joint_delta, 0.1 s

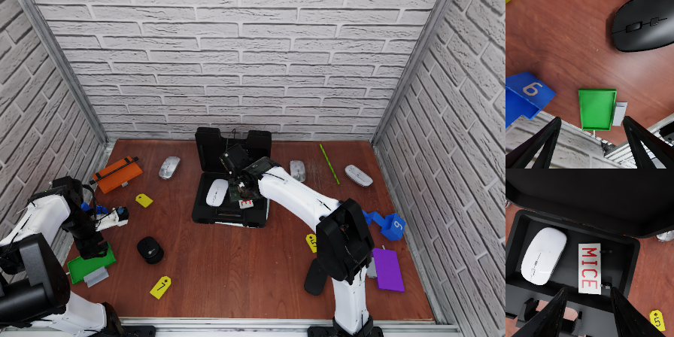R joints 40 112 98 -50 13 26, 391 -31 141, 45 8 -89, 17 -98 0, 59. L joints 23 87 60 -58 0 79, 248 410 79, 5 3 -100, -83 -56 -5, 89. Camera -119 -43 881, 63 -1 -77, 0 -100 2

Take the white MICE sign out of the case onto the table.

R500500500500500500499 L504515492495505508501
